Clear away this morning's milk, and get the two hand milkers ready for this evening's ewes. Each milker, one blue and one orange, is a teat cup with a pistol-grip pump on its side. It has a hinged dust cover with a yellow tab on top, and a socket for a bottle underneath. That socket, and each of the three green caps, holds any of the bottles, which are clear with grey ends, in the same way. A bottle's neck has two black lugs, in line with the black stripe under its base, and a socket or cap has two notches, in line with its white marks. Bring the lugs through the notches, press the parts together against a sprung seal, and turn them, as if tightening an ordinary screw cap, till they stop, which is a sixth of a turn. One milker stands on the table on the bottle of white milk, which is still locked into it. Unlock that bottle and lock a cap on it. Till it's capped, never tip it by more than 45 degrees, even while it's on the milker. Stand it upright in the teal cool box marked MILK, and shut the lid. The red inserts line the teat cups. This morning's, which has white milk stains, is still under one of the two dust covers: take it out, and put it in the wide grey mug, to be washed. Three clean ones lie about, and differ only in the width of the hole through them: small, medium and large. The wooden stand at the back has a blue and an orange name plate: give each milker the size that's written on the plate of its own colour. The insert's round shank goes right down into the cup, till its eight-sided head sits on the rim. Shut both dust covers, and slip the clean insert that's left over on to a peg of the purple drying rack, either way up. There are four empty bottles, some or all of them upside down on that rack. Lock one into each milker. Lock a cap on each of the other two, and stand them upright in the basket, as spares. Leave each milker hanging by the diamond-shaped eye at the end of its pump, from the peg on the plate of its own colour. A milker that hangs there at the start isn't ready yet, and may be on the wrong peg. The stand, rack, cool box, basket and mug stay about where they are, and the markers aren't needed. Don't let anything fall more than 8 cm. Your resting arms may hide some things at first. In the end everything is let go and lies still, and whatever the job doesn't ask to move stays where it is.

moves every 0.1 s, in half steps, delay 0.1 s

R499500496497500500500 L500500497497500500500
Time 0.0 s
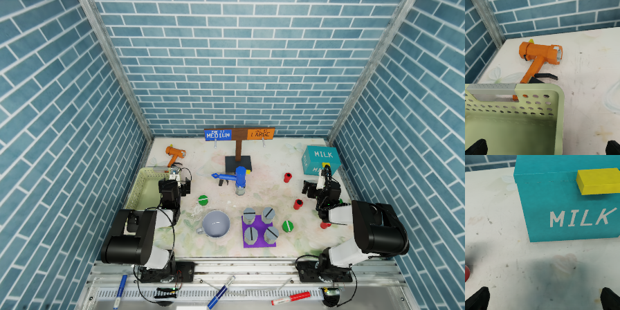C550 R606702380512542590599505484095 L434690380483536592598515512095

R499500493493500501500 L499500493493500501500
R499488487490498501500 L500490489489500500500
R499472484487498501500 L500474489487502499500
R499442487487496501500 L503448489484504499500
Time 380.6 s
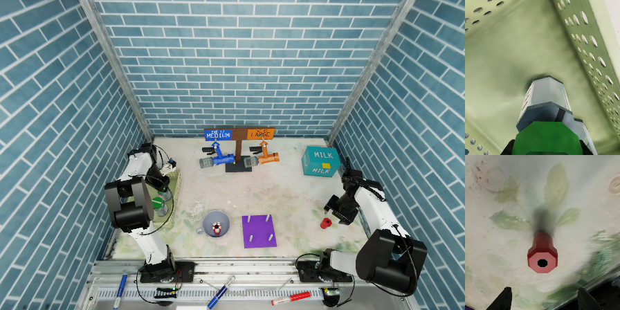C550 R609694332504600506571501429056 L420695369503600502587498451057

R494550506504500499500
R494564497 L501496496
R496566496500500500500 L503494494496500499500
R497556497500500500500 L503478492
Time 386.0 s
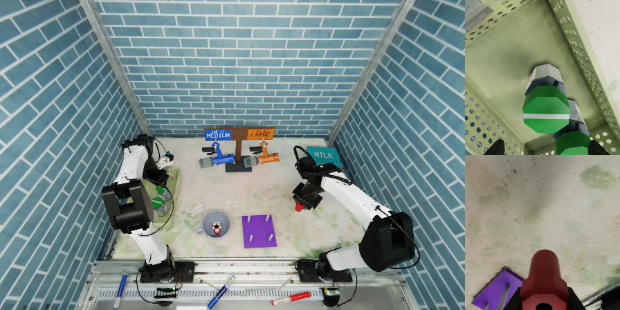C550 R576690344502600507568503427035 L420683369503600501587498451068

R421476503497510497490
R442482501497510497490
R446482497497512497490
R442484490497512497490
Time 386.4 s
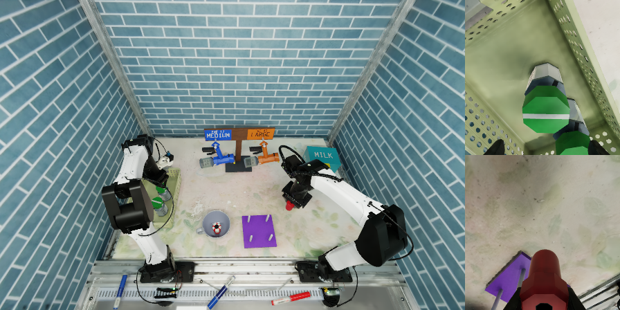C550 R565687344502600506568503427035 L420683369503600501587498451068

R424478486499510496490
R442484493500510497490
R448486490500510497490
R453490490500508497490
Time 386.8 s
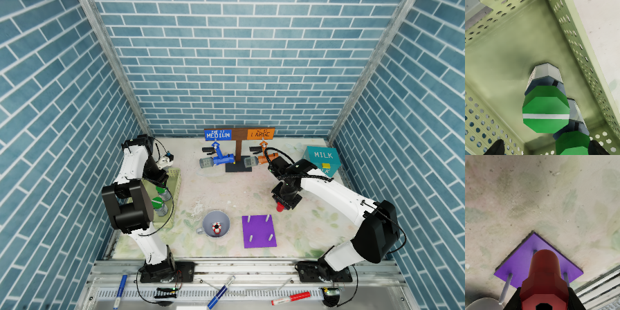C550 R554685341501600506568504426035 L420683369503600501587498451068

R446488489
R448490490501502499490
R469492497
R477500497
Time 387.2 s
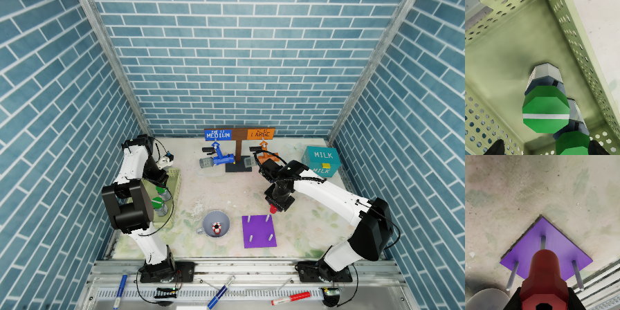C550 R546683339501600507568504427035 L420683369503600501587498451068

R479504499500502497490
R477508497
R477508500501500499490
R479506504
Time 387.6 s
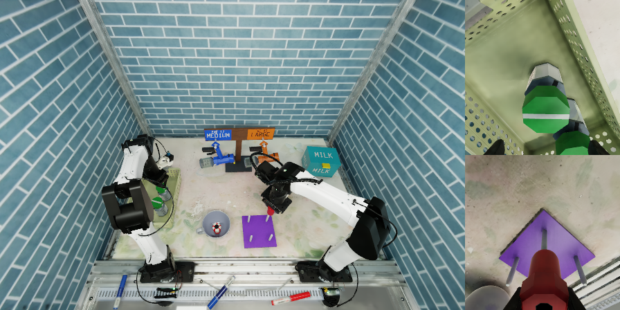C550 R543684337501600506569503427035 L420683369503600501587498451068

R484510504
R492516503500502497490
R497518503
R500518500
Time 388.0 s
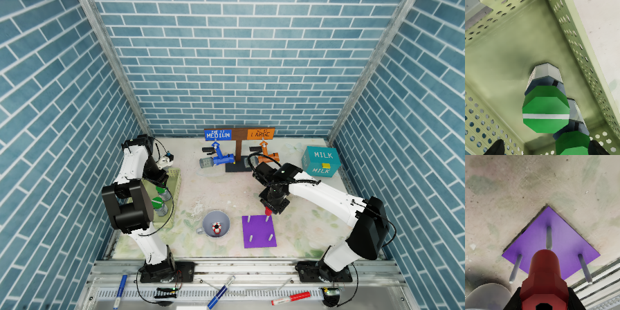C550 R541685337500600507569505428035 L420683369503600501587498451068

R500514500
R499510501
R499510501
R499510501
R500510500
R501508501
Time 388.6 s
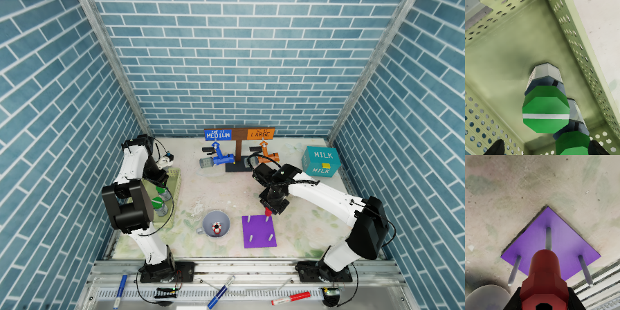C550 R541686337500600507569504428035 L420683369503600501587498451068

R501506501
hold
hold
hold
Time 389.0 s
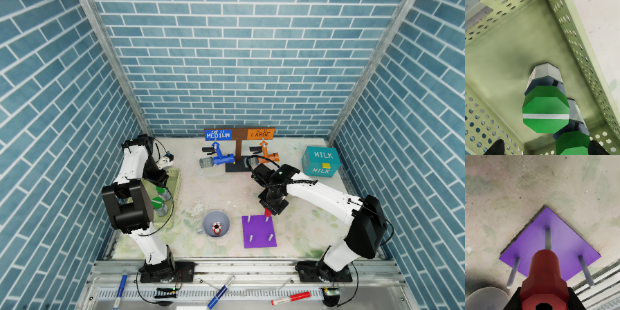C550 R541687337501600506568503427035 L420683369503600501587498451068

hold
hold
R506502503
R508504503
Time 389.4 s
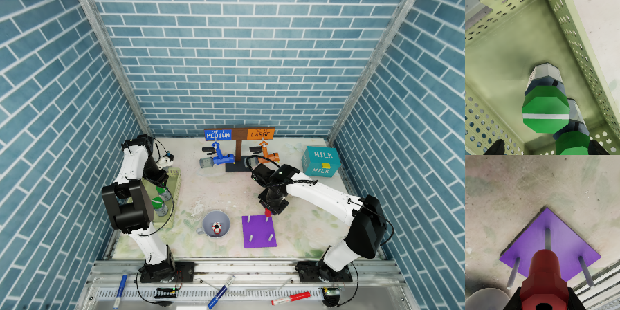C550 R541687337502600506568503427035 L420683369503600501587498451068

R510506501499498499490
R508506503
R506506503
R504508504
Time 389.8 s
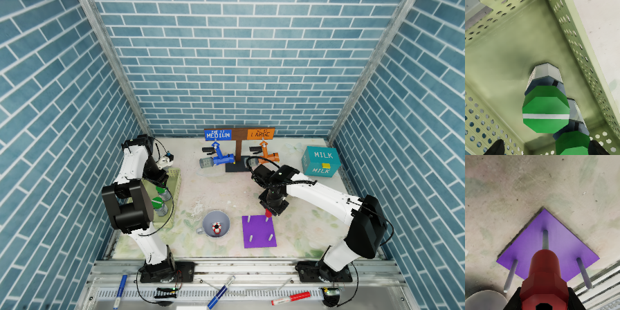C550 R542688336503600506568502427035 L420683369503600501587498451068

R503512506
R503512506
R504512504
R504512504
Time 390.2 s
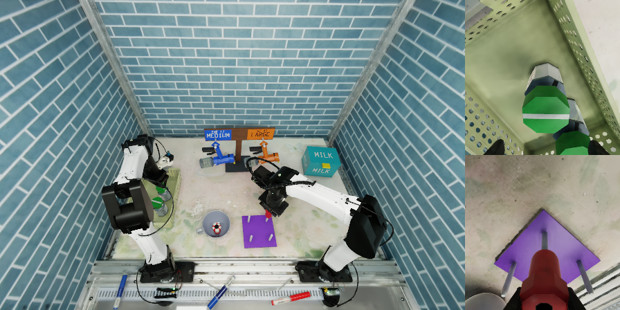C550 R542690336503600505568502427035 L420683369503600501587498451068

R504506504
R503504503
R503500503
R503500503
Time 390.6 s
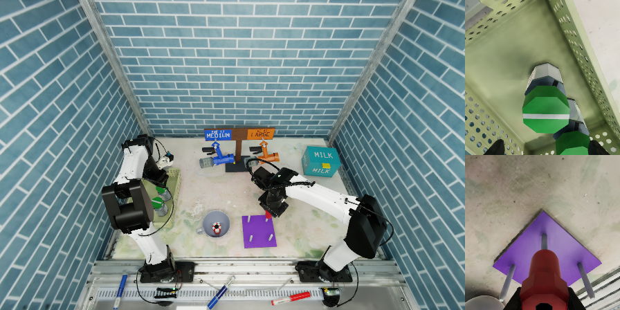C550 R542691336503600506568502427035 L420683369503600501587498451068

R503498503
R503498503
R503498503
R503498503
hold
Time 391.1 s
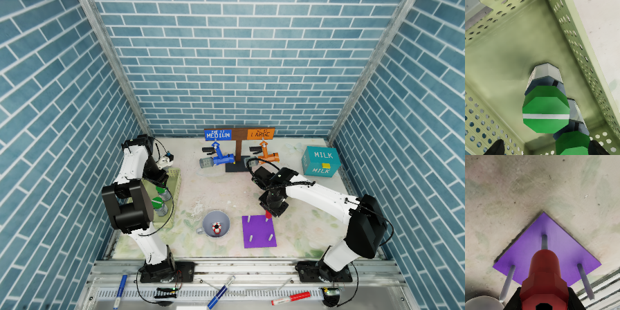C550 R542691337503600506569502428035 L420683369503600501587498451068

hold
R497504503
R496510504501502501490
R494524506
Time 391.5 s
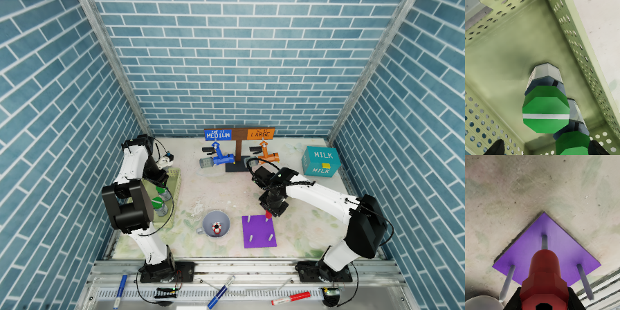C550 R542691337503600506570502428035 L420683369503600501587498451068

R493536507503502503490
R494544506
R493544507
R493536507
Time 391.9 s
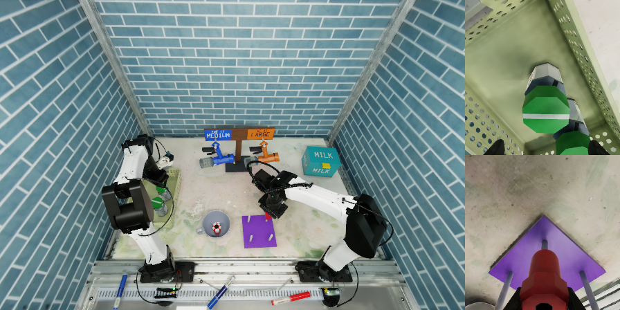C550 R542696337502600506569503428035 L420683369503600501587498451068

R493528507
R494524506
R496522504
R497524503500502500490
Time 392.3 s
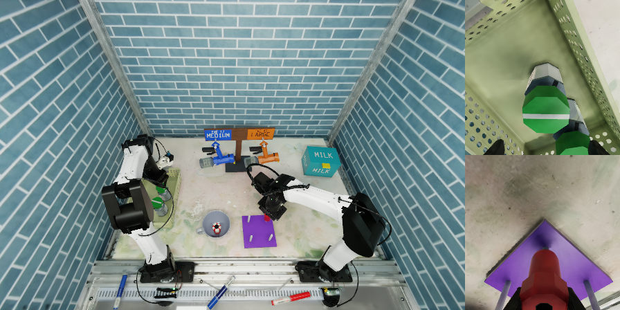C550 R542700337502600506569504428035 L420683369503600501587498451068

R497520503
R500518500499502499490
R501518499
R501516499497502497490
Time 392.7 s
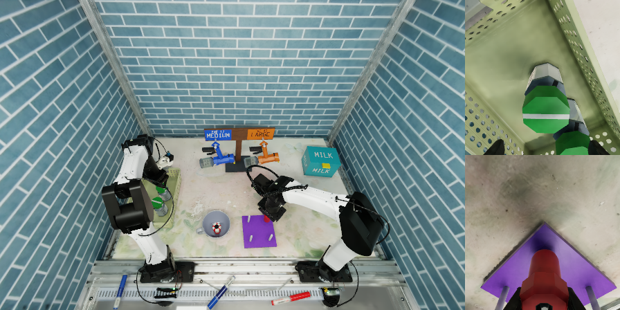C550 R542703337502600506569503428035 L420683369503600501587498451068

R500512500
R500508500
hold
hold
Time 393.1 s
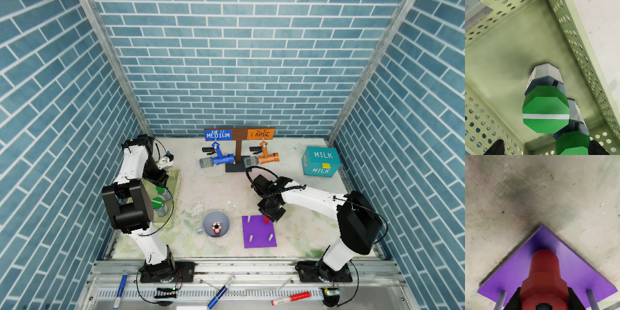C550 R542704337502600505569502428035 L420683369503600501587498451068

hold
hold
hold
hold
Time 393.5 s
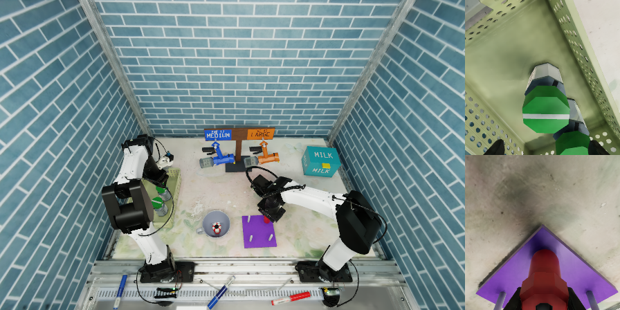C550 R542705336503600505569502428035 L420683369503600501587498451068

hold
R501498501501500499517
R500498500501500499517
R501498501501500499516
hold
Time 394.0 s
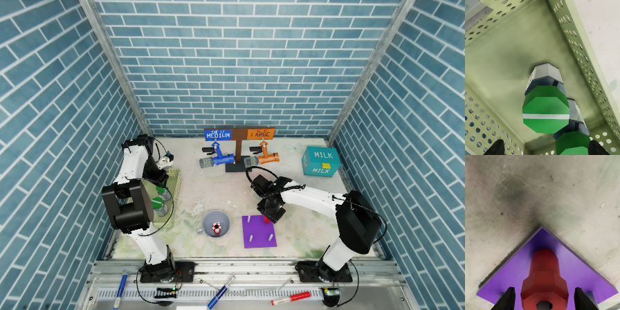C550 R543705337503600505569502428051 L420683369503600501587498451068

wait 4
R500494497
R503492494497500500500
R506476492496500499500
R507460490497500497500
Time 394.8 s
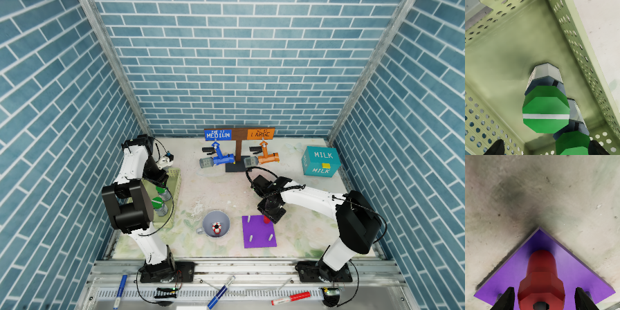C550 R543705336504600504569500428051 L420683369503600501587498451068

R504464493
R503462494
R504462496
R500458500501500504500
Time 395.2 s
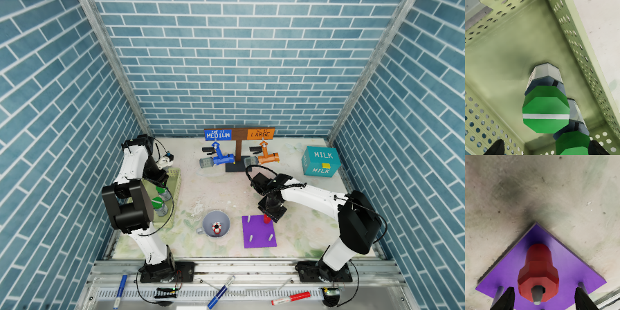C550 R544701336506600503569498427051 L420683369503600501587498451068

R500460500
R501464499
R500472497
R499474499504498504500
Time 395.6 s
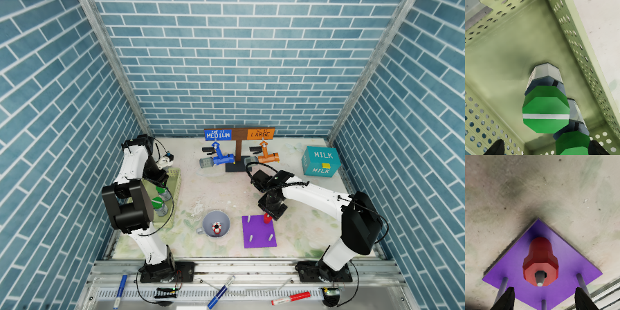C550 R543697336506600503569498427051 L420683369503600501587498451068

R497474500506498506500
R494470503506500506500
R494470506506500506500
R496476504506500506500
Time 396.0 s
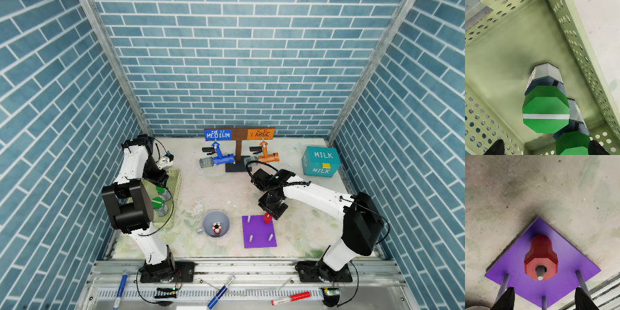C550 R543695337505600504569499427051 L420683369503600501587498451068

R500484500
R501486499
R501488499
R501488499
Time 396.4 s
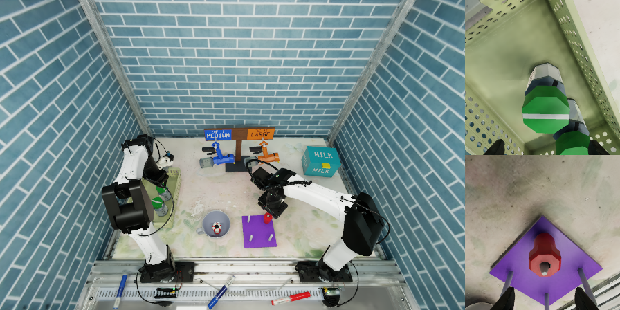C550 R543694337504600505569500427051 L420683369503600501587498451068

R500490497
R500496497
hold
hold
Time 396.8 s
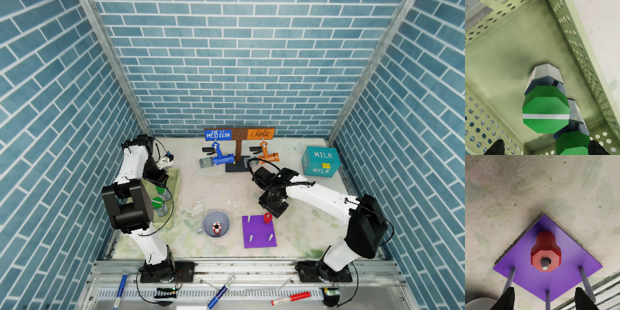C550 R543692337503600506569503427051 L420683369503600501587498451068

hold
hold
hold
hold
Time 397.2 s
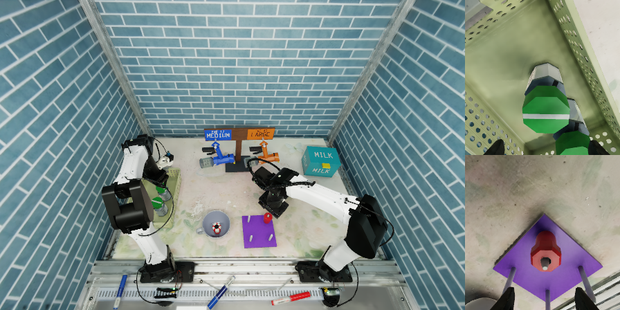C550 R543692337503600506569503427051 L420683369503600501587498451068

hold
hold
hold
hold
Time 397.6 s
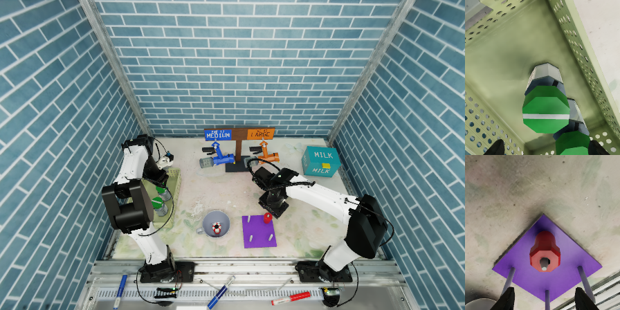C550 R543692337503600506569502427051 L420683369503600501587498451068

hold
hold
hold
hold
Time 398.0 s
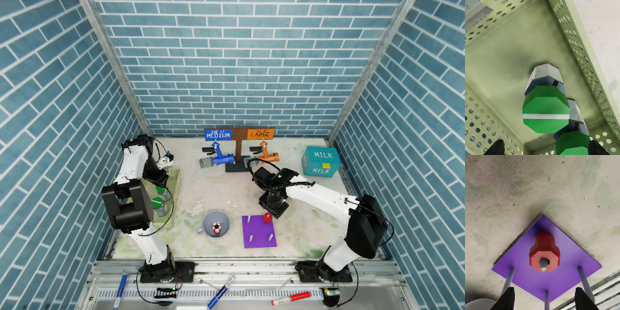C550 R543692337503600506569502427051 L420683369503600501587498451068

done
